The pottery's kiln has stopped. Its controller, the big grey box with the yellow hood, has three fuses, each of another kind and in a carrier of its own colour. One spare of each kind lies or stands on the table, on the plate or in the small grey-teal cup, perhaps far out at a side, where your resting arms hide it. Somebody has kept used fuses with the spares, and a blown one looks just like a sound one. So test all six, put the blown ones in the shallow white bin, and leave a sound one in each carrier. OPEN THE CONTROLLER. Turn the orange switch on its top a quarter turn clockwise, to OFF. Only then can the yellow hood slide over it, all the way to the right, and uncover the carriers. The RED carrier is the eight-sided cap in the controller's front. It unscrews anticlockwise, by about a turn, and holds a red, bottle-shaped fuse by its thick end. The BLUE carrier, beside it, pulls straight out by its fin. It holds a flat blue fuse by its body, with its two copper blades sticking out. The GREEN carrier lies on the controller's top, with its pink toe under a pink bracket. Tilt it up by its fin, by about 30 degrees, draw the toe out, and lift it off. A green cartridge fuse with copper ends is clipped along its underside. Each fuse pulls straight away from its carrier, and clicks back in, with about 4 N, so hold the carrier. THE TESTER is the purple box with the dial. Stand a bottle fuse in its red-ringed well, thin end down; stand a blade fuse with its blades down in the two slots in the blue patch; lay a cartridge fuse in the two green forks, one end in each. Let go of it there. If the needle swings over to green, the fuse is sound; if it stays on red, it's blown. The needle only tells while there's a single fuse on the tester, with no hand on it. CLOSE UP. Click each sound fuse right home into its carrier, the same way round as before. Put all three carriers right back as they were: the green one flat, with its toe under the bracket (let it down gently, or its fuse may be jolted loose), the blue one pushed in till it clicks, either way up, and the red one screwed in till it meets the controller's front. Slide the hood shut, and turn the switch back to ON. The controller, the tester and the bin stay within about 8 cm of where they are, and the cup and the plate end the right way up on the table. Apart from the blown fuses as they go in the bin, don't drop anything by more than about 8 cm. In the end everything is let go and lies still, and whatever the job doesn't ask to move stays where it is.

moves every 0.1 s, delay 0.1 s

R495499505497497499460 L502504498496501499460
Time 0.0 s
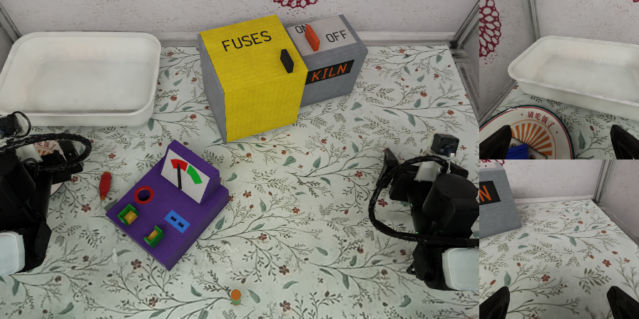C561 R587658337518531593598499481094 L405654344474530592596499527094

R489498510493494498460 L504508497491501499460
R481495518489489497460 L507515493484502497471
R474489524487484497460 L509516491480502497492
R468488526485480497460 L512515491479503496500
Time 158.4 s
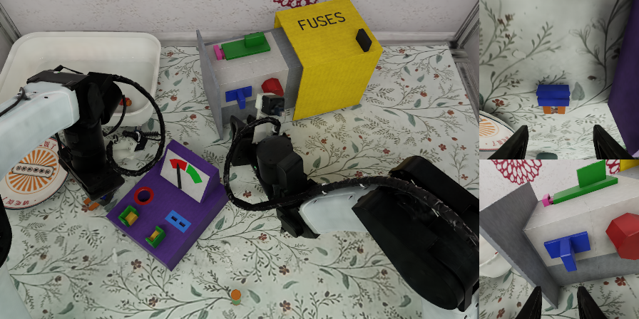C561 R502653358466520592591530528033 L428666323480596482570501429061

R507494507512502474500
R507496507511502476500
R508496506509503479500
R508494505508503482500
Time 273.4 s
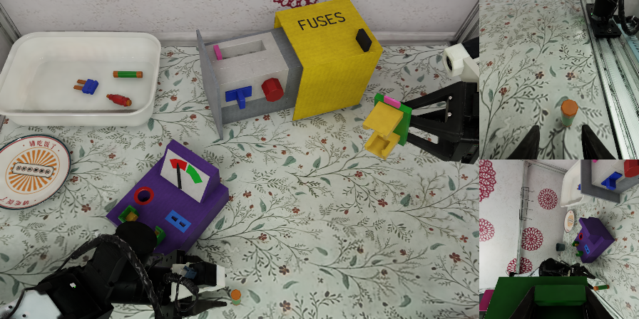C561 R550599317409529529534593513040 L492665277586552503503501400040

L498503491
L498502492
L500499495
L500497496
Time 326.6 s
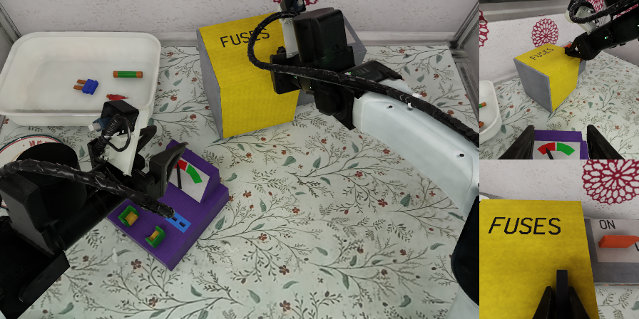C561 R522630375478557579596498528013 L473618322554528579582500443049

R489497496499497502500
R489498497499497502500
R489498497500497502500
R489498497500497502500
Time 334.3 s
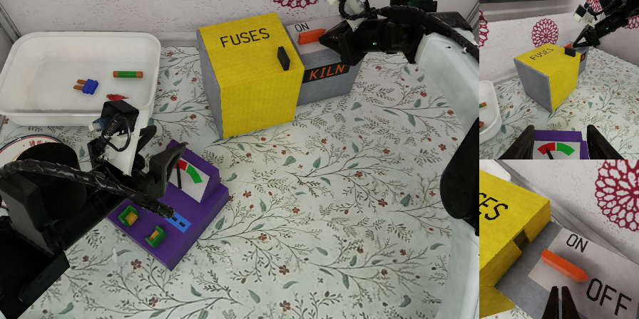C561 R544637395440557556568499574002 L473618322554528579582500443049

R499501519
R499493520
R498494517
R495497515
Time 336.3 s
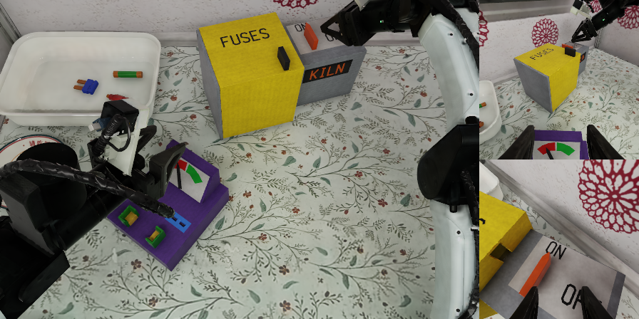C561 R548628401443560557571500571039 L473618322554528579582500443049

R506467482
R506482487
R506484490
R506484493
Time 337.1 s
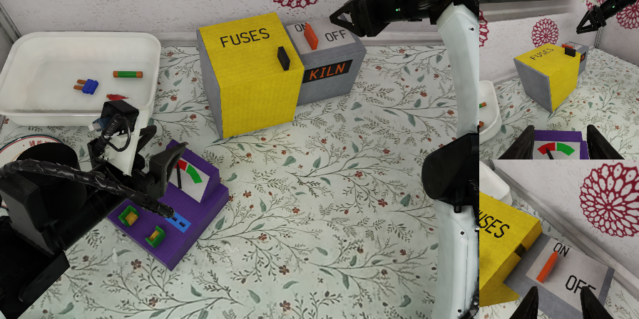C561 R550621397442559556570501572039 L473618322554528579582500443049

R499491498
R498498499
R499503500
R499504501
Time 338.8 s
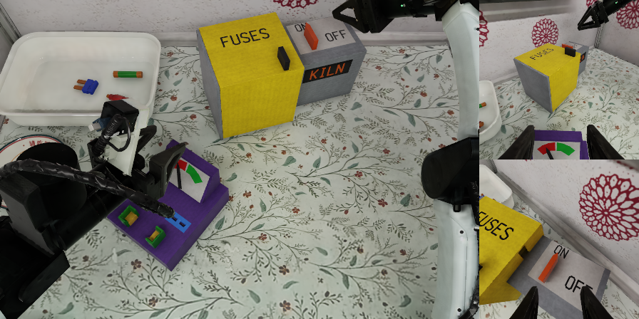C561 R550618396441558556569499573039 L473618322554528579582500443049

R499498500
hold
R500498500
hold
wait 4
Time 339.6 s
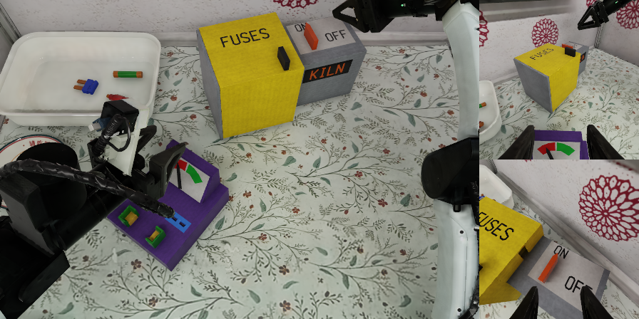C561 R550617396441558557569499573039 L473618322554528579582500443049

hold
hold
hold
hold
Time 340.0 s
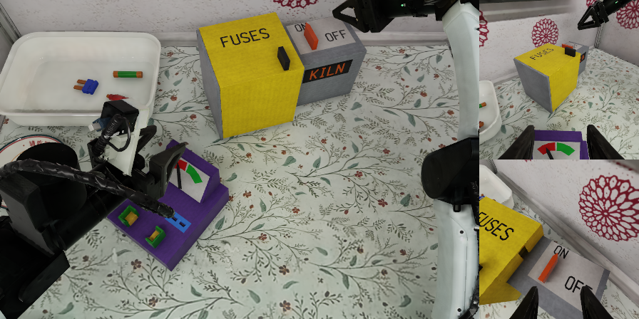C561 R550617396441558557569499573039 L473618322554528579582500443049

done
